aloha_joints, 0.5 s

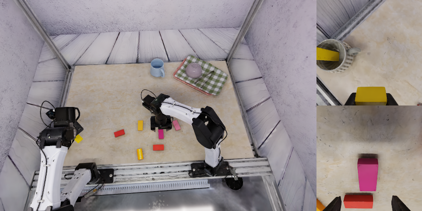R joints 47 110 82 -70 -8 45, 216 -56 62, -16 1 -99, 0 -100 -1, 59. L joints 1 50 56 -71 -25 -38, 186 376 198, 40 41 -82, 69 -72 -2, 29. Camera -116 -20 955, 48 -3 -88, -6 -100 0
[0.013, 0.875, 0.982, -1.241, -0.430, -0.659, 0.33, 0.815, 1.926, 1.439, -1.217, -0.140, 0.780, 0.66]

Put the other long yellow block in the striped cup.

[0.162, 1.084, 1.022, -1.281, -0.819, -1.254, 0.21, 0.815, 1.926, 1.439, -1.221, -0.140, 0.780, 0.66]
